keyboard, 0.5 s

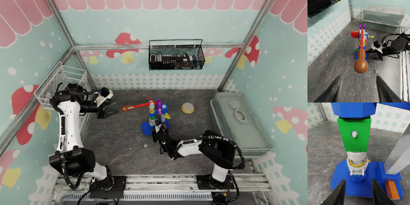R 15 795 425, -35 37 86, 93 -1 38, 43. L -200 542 408, 81 48 35, 38 3 -92, 57. Camera 883, 0 78 63, 100 0 0

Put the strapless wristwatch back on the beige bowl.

R> a4 f4 w10 L> a1
